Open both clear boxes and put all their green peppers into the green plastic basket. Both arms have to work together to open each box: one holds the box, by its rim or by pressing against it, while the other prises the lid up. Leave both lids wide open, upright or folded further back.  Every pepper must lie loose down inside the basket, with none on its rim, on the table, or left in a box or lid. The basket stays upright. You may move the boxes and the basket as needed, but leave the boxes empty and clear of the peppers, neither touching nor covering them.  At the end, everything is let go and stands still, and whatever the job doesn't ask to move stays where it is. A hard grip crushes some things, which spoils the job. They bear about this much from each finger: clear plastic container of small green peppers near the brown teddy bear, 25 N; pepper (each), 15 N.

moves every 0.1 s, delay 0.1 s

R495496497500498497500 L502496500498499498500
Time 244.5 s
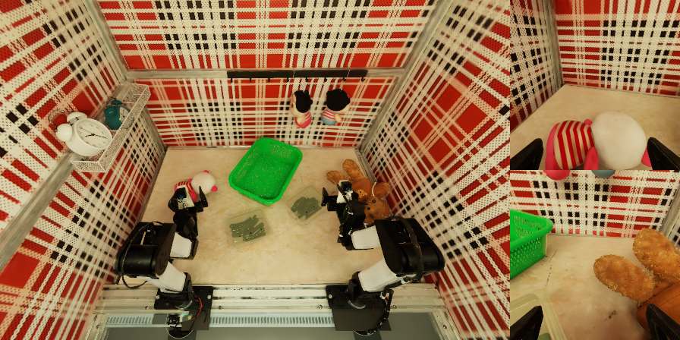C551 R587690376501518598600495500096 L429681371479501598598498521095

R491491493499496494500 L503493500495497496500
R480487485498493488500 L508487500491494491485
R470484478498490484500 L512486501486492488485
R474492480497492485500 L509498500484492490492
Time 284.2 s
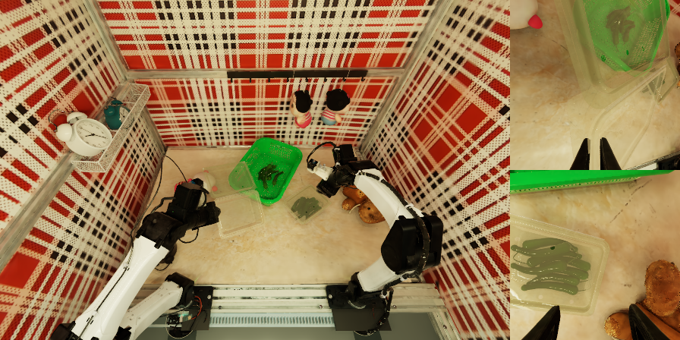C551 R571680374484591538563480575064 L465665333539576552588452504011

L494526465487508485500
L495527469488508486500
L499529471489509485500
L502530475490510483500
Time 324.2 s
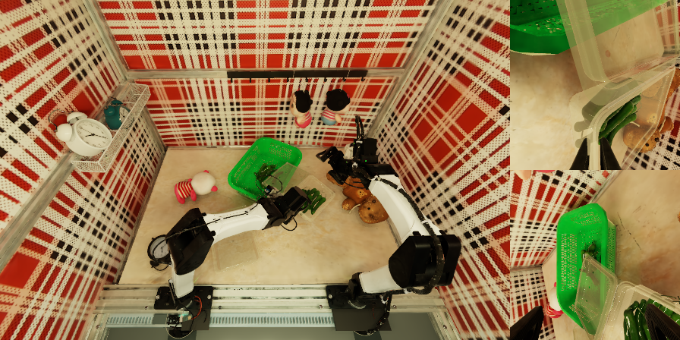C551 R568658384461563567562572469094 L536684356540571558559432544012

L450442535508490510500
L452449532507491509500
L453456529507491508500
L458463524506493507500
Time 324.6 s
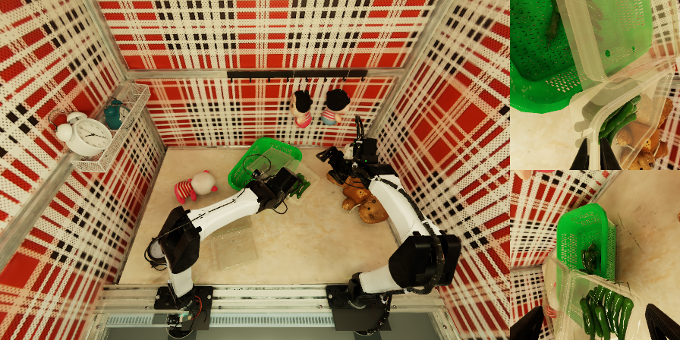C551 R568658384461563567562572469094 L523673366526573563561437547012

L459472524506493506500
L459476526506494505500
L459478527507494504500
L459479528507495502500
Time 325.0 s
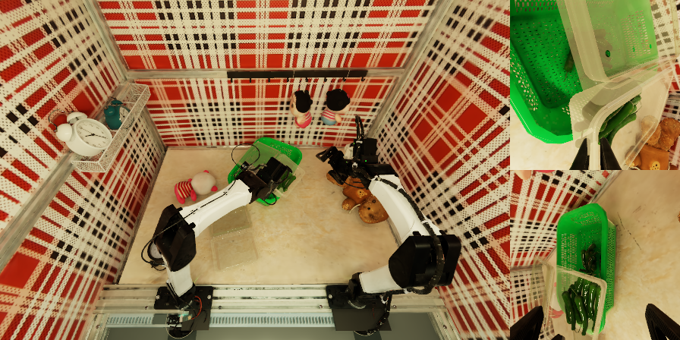C551 R568658384461563567562572469094 L511672374516575564564442551012

L460481527507497501500
L464484525506498500500
L477483519506500498500
L485480517507501497500
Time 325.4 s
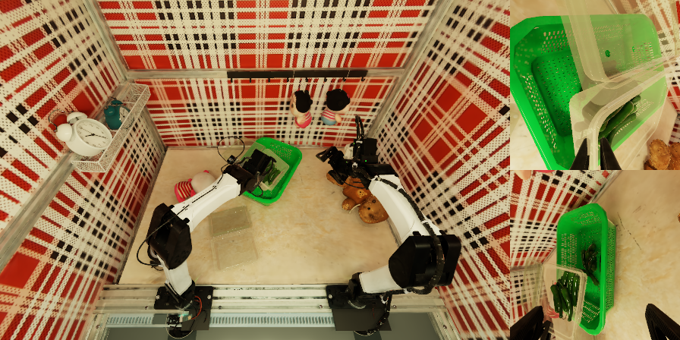C551 R568658384461563567562572469094 L497672381509575565564446554012

L489478515507502496500
L490477515507502495500
L488476515507501495500
L491476513507501495500
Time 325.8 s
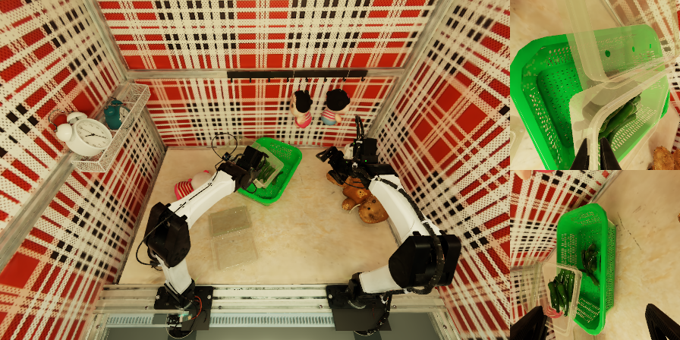C551 R568658384461563567562572469094 L493672384509575565565446553012

L494477511506501495500
L496477511507501495500
L498477510507501495500
L497475510507500495500
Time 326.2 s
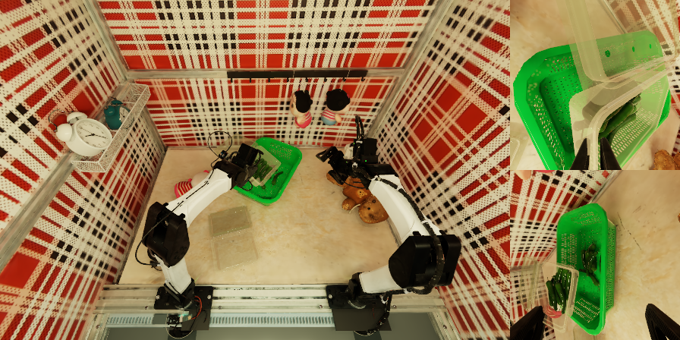C551 R568658384461563567562572469094 L490672386510576565566446553012

L497474511507500495500
L497474511507500495500
L498474510507500495500
L501474509508500495500
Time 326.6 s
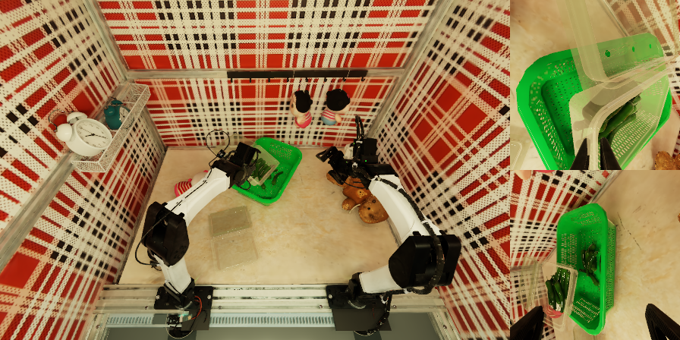C551 R568658384461563567562572469094 L488672387510576564566447553012

L503474508508500495500
L503474508508500495500
L503474508508500494500
L503475507507500495500
L502478507506500496500
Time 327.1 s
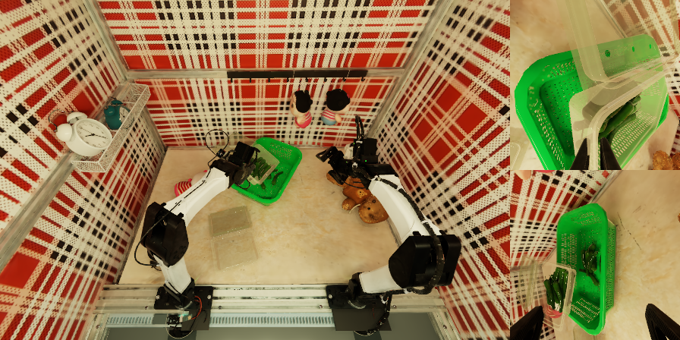C551 R568658384461563567562572469094 L489669387512574566565444551012

L501485505504500497500
L500496502
L499504499
L500506499
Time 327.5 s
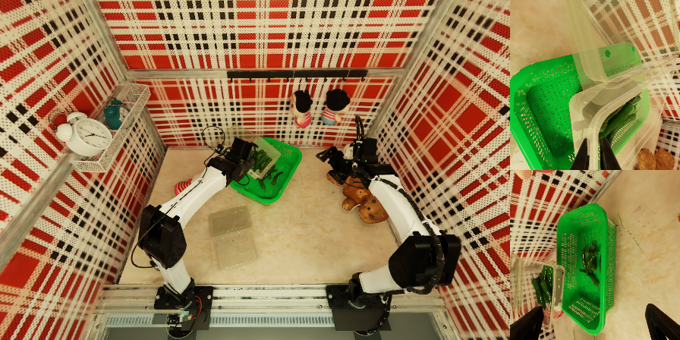C551 R568658384461563567562572469094 L489664389514570570563439549012

L500505499
L500505499
L500505499
L499505499
L500505499
L500505499
L499505499
L499510500500500504500
L499515501501500507500
L499524503504501514500
L498529507507502520500
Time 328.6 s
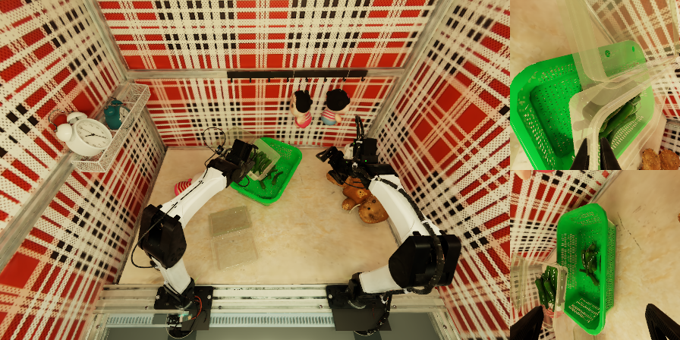C551 R568658384461563567562572469094 L488668389512571570566442548012

L500526509509503524500
L502520511509503526500
L503508512511503527500
L502500512511503527500
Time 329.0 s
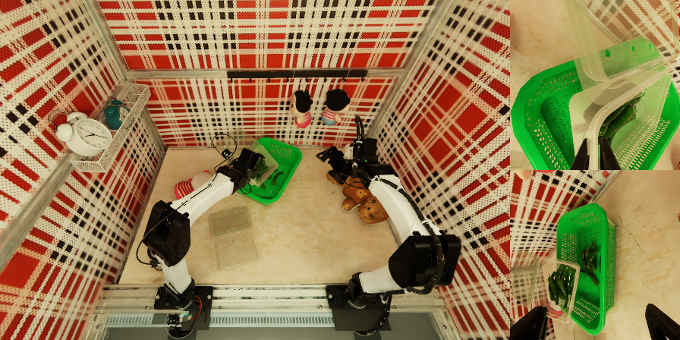C551 R568658384461563567562572469094 L490675390501568574580455540012

L502495510512503528500
L502493509512503528500
L503491508512504528500
L504491508512504528500
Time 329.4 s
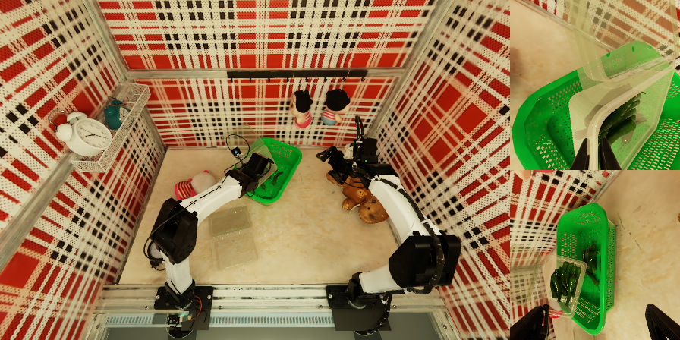C551 R568658384461563567562572469094 L492674391491559580591473530012

L504492507512504528500
L504495506512504528500
L504497504511504528500
L505496504512504528500
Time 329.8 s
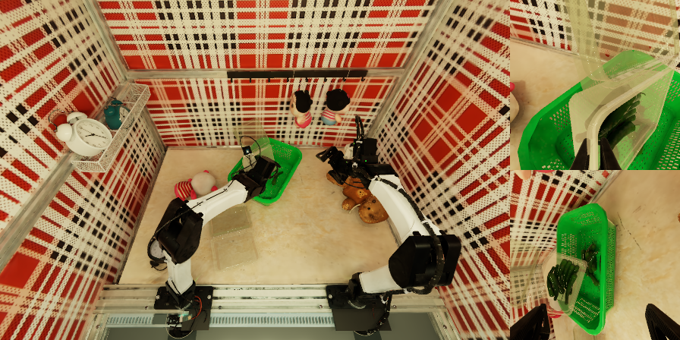C551 R568658384461563567562572469094 L494672392485547587598493521012

L506494504512505527500
L507494503513505526500
L508494501514505525500
L509494500515505524500
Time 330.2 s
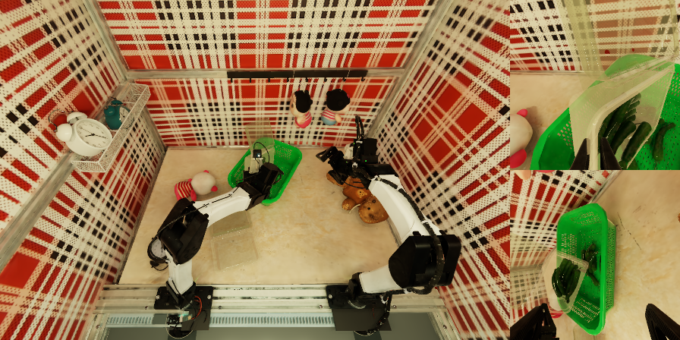C551 R568658384461563567562572469094 L496671392483533593598517512012

L510493499516506523500
L510491498517506522500
L510489497517506521500
L511488497517506520500
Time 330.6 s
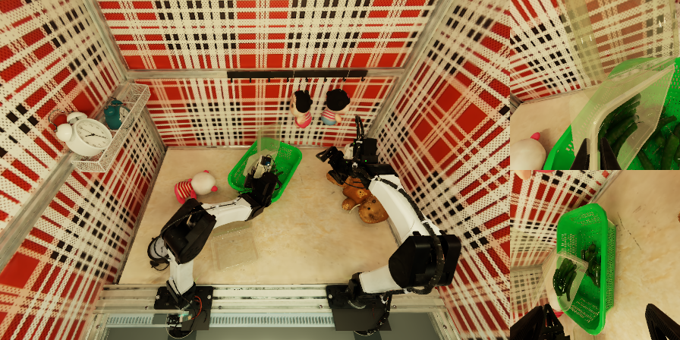C551 R568658384461563567562572469094 L498672391486518597592539507012

L509488497514505514500
L508489496513505513500
L509490495513506513500
L510493495511506511500
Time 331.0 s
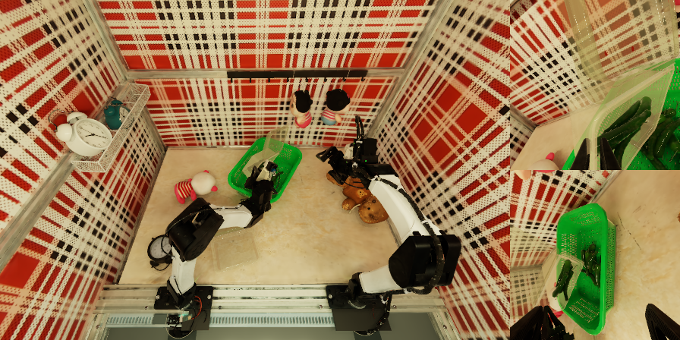C551 R568658384461563567562572469094 L499669390488504599585552508012

L511497495509506510500
L512497495508506509500
L511498496506505506500
L509502497504504504500
